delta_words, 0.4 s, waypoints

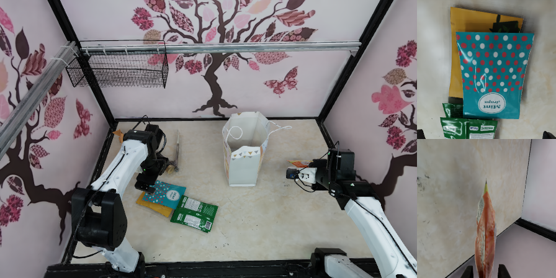R 375 694 441, 3 69 73, 2 -73 69, 21. L -200 737 413, 0 100 0, 28 0 96, 93. Camera 884, 0 76 64, 100 0 0

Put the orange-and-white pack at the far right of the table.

R right 49 down 75 away 141 tipaway 8 cw 5 close 4 L right 0 tipaway 0 open 1
